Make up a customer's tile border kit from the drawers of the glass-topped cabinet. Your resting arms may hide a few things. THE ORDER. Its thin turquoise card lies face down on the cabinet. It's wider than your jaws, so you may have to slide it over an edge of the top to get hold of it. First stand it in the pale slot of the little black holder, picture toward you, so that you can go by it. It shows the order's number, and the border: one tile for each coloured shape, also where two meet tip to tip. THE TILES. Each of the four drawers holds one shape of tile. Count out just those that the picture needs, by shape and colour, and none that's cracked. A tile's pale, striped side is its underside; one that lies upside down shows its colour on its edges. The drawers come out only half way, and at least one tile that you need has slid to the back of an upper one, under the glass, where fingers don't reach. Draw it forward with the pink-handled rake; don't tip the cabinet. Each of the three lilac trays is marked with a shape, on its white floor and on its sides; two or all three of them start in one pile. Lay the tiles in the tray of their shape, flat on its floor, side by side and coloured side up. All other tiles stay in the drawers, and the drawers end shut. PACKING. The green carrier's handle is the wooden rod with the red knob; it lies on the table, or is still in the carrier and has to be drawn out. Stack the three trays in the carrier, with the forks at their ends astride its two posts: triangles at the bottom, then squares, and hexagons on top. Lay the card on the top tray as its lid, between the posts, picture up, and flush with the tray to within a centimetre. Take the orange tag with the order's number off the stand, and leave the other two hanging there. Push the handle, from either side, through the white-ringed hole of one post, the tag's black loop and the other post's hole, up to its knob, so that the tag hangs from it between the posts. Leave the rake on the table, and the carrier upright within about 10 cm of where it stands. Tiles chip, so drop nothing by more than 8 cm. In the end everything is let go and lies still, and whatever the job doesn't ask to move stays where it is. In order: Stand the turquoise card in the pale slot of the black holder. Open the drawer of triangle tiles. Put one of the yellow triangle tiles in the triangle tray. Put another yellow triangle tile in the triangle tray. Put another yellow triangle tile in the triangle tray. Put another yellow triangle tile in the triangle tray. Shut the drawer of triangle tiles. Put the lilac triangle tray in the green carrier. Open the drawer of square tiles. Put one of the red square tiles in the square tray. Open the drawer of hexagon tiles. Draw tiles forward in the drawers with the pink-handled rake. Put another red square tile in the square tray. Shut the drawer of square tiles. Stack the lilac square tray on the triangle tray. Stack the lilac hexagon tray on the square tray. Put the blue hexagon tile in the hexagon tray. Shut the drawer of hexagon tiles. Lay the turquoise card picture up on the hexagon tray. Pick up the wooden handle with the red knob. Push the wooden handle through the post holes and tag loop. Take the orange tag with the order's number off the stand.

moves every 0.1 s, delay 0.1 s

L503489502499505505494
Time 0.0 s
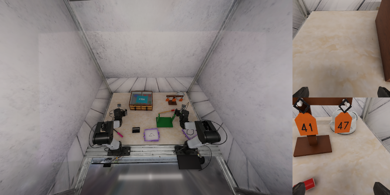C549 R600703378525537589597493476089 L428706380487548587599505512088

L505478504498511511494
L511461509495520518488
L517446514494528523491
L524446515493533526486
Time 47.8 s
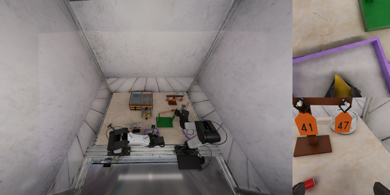C549 R600703378525537589597493476089 L515717314510582557599499484020

L497505499
L497504499
L499503499500500500514
L501501499500500500512
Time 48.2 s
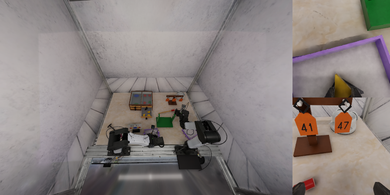C549 R600703378525537589597493476089 L514718313510582557599499484022

L501500499500500500508
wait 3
L500492500
L500485500
L498472509499500500500
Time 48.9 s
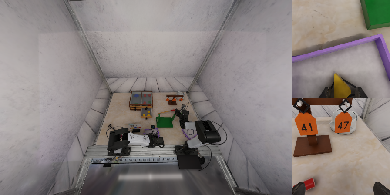C549 R600703378525537589597493476089 L514718313509582557599501483031

L497459519498500499500
L493450535496501498500
L488449547494501499500
L483456553493503501500
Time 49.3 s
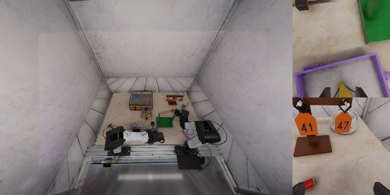C549 R600703378525537589597493476089 L513706323509582556599498487031

L482463551492506503500
L479475550491508503500
L477481551491509501500
L476494551492510500500
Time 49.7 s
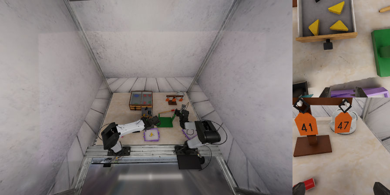C549 R600703378525537589597493476089 L504698343505586550599500490031

L477504551492510499500
L482514548492510500500
L488518548493510499500
L497512538495509498500
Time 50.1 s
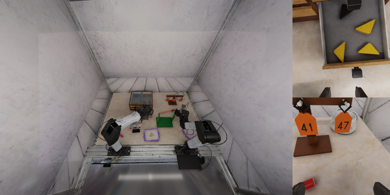C549 R600703378525537589597493476089 L492703358502591541599503488031

L502505529497508497500
L507497517500507495500
L509493511501506495500
L509492507502504495500
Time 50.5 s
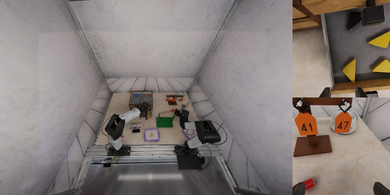C549 R600703378525537589597493476089 L491707364503593537599503484031

L507492507502503496500
L507492507502502495500
L507492507502502495500
L506493507502501496500
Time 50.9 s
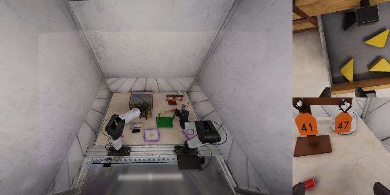C549 R600703378525537589597493476089 L492706364505593537598502482031

L504494505501501497500
L502496503
L500498501
hold
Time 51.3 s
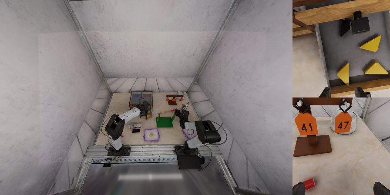C549 R600703378525537589597493476089 L493705366508592538598499481031

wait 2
L501505501
L502512502
L502519503
L502527502
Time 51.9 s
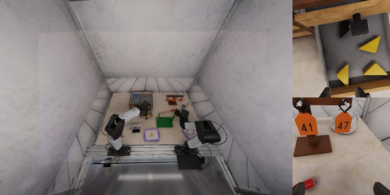C549 R600703378525537589597493476089 L494705367509592539598498481031

L500531499
L498532497
L498525497
L499520497
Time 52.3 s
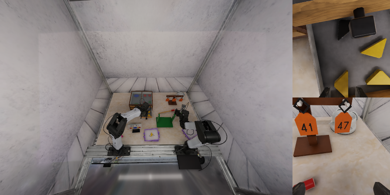C549 R600703378525537589597493476089 L494712367509592539598498481031

L499515497
L498513496
L497513495
L496513494
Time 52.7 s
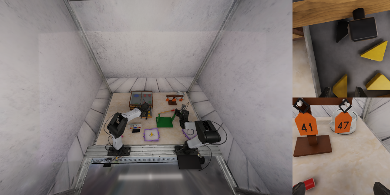C549 R600703378525537589597493476089 L495713368510591540598498481031

L496512494
L498507497
L498504497
L498504497
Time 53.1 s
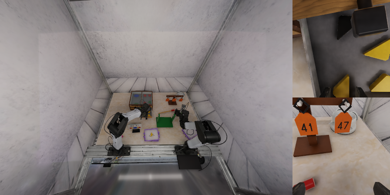C549 R600703378525537589597493476089 L494715367509592539598498481031

L498503497499500501480
L498503497499500501480
L498502497499500501490
L497502497499500501491
